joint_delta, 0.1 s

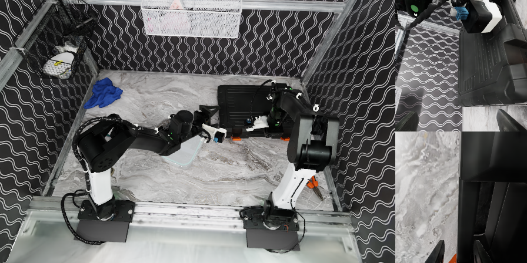R joints -2 106 77 -58 0 -96, 347 -320 64, 4 0 -100, 100 6 4, 31. L joints -48 109 52 47 2 75, 351 -91 154, 63 -75 -19, -32 -3 -95, 84. Camera -159 -36 855, 53 2 -85, 5 -100 1

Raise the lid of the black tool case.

R507509489532500512499 L500500500500500500499
